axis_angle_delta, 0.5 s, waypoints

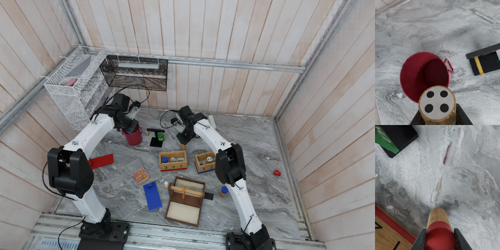R 449 18 81, 20 28 -94, 78 -62 -2, 29. L 440 281 185, 50 2 -87, -31 -93 -20, 31. Camera -106 -41 880, 64 4 -77, 9 -100 2

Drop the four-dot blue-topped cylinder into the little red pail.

right position: 1.0 0.2 -1.1; rotation: -0.19 -0.77 -0.61 2.5; gripper: 1.9
left position: 4.9 3.3 -0.9; rotation: -0.51 -0.03 0.86 23.0; gripper: 2.0
